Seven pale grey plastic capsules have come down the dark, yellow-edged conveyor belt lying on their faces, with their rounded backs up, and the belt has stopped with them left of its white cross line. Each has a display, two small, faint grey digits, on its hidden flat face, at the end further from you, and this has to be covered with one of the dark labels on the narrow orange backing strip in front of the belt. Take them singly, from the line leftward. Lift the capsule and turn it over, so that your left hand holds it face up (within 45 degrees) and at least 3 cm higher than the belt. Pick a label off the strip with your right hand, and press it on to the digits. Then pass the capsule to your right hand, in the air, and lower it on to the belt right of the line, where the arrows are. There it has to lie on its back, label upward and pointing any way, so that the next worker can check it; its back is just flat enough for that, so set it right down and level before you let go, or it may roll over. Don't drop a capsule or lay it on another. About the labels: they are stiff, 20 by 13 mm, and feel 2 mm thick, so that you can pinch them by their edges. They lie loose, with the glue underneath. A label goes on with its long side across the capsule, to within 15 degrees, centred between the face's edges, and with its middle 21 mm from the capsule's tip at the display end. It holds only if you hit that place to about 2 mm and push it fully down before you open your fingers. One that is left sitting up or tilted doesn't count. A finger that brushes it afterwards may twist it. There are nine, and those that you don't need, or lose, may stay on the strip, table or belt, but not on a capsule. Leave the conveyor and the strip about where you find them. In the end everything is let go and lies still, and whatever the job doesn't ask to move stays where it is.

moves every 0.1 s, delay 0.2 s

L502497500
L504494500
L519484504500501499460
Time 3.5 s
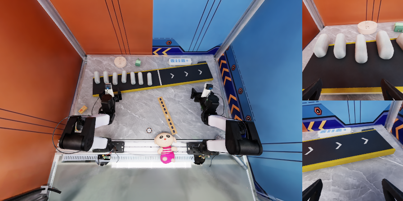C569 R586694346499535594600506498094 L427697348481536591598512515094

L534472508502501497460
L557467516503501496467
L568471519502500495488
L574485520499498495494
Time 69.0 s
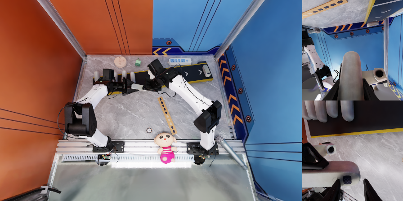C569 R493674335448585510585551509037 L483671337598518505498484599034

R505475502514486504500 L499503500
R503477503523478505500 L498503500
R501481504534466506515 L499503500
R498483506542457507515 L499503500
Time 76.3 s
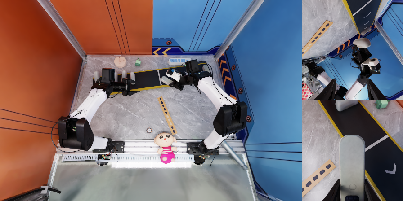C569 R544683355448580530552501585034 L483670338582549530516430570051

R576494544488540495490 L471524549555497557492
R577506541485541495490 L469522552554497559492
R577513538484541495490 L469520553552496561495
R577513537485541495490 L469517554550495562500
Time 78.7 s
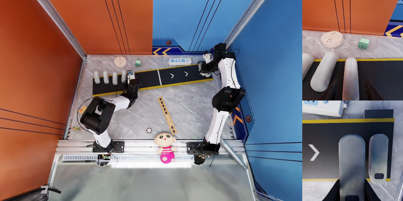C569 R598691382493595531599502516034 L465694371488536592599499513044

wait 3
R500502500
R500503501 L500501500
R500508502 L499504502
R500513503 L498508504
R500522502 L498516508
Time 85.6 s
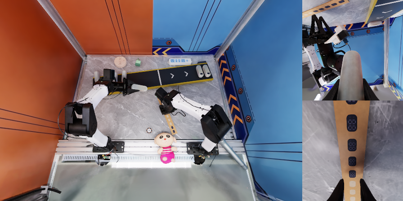C569 R528710309500600498594501535025 L483671336598518504498486599034

R503512497
R504511496
R504510496
R504509495
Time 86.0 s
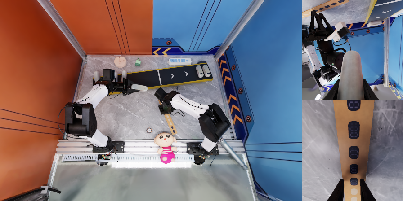C569 R527712310499600499594501534025 L483671336598518504498486599034

R504507495
R505506495
R505506494
R505506494
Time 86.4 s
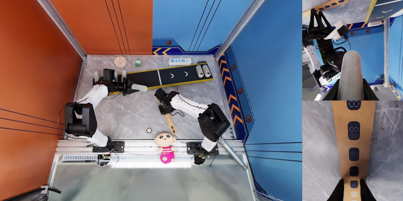C569 R527713310499600499594501534025 L483671336598518504498486599034

R504505495
R503503496
R503504496499500499492
R503504496499500499492
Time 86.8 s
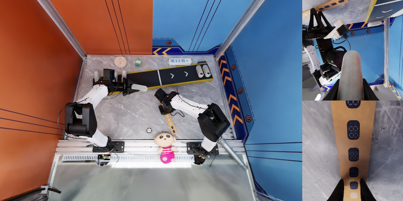C569 R527714310499600499594501534025 L483671336598519505498486599034

R503504496498500499492
R502504496
R502504496498500499494
R502504497498500499495
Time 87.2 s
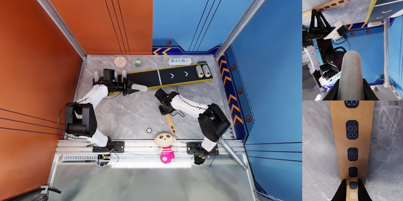C569 R528714310499600500594501533016 L483671336598519505498486599034

R502504497498500499494
R502504497
R502504496498499499495
R502505497
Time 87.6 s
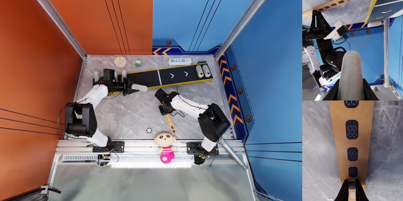C569 R528714310499600500594501533011 L483671336598519505498486599034

R502504497
R502504497
R502504497
R503500496
R503495496
R503484496
R503473496
R499455501499502503490
R490438512502503509490
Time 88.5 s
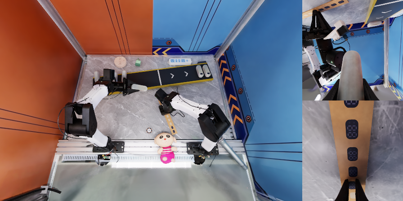C569 R529713307502600496594500533010 L483671336598519505498486599034

R476418528506508521504
R468405538508512529500
R462401544508515535500
R456403545507516538490
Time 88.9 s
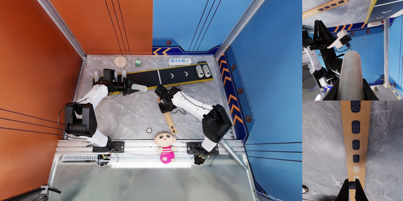C569 R524699313489599497595511528010 L483671336598519505498486599034

R448411545506515535490
R443417545505513532504
R441443540503509524500
R444468532501507517500
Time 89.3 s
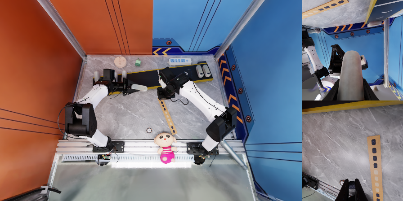C569 R510675328458590508590540515010 L483671336598519505498486599034

R461487516500504510500
R473490508501502507500
R486482505504501506500
R491475509506501507500
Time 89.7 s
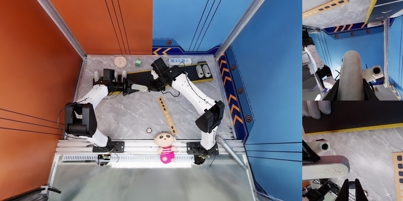C569 R497675334451587506587548508010 L483671336598519505498486599034

R492474510507501507500
R492474510507500507500
R492474509507500506500
R493474509507500506500
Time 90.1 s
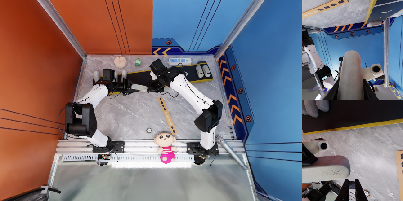C569 R497675334451587506587549506010 L483671336598519505498486599034

R494477508507500506500
R496485505505500504500
R499490502503500502500
R500491500
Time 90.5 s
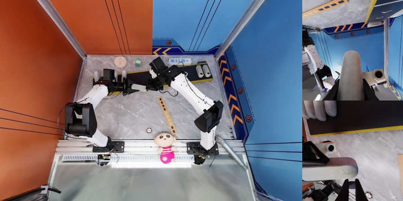C569 R495671336448585510585552509010 L483671336598519505498486599034

R501492500501500501490
R501492500501500501504
R501493499
R502495499
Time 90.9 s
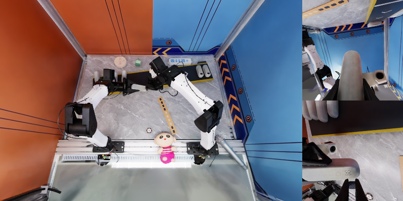C569 R494670336447584511585553509010 L483671336598519505498486599034

R502496499500500500490
R501498499
R501500498500500500504
R501502498
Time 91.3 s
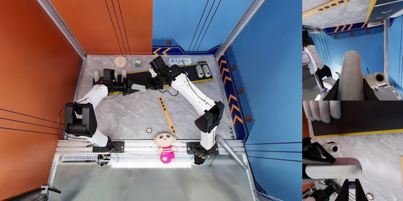C569 R494669336446583511584553510010 L483671336598519505498486599034

R502502498
R501505499499500499490
R501507499
R501507499499500499504
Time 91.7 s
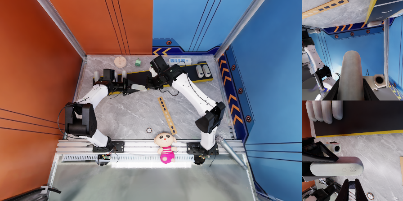C569 R495667336445583512584554510010 L483671336598519505498486599034

R501507500
R500504500
R499500502500500500490
R498500503
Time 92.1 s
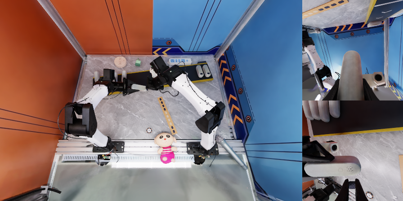C569 R495669335447584511585553509010 L483671336598519505498486599034

R497501504501500500504
R495504506
R493507510
R493508511501500500490
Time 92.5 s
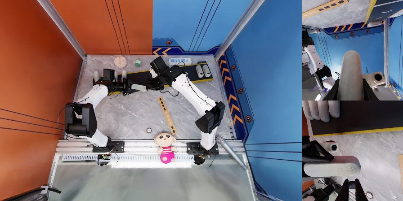C569 R495669335447584511585553509010 L483671336598519505498486599034

R493509511
R495511509500500500504
R496510507
R496509506
